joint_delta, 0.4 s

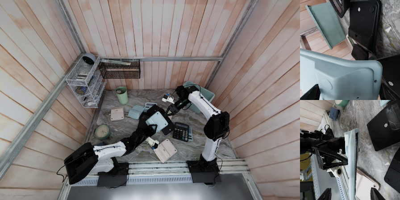R joints 20 110 105 -87 -52 -29, 288 -62 228, -29 74 -61, 60 -36 -72, 50. L joints -54 70 20 27 -9 108, 232 34 133, 67 -64 -37, 1 51 -86, 78. Camera -120 66 893, 63 -2 -78, -3 -100 0

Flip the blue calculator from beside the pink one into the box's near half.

R536478420632501580501 L501498501493500499478
